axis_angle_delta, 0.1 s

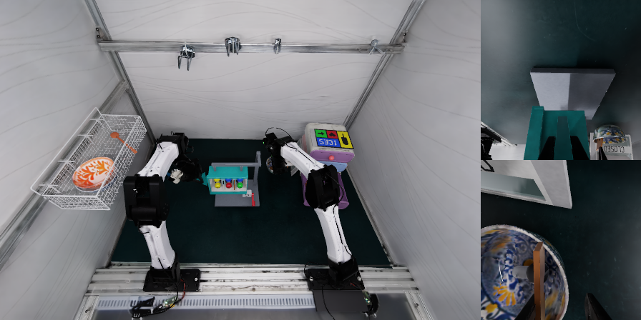R 480 -154 70, 23 -23 -95, -97 -7 -22, 39. L 364 227 144, -2 -42 -91, 100 0 -2, 10. Camera -125 64 865, 64 -2 -76, -1 -100 1

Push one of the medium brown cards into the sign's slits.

right position: -0.1 0.0 0.9; rotation: 0.10 0.99 -0.04 0.4; gripper: 4.0
left position: 0.0 0.0 0.0; rotation: 0.20 -0.79 -0.58 0.1; gripper: 0.0
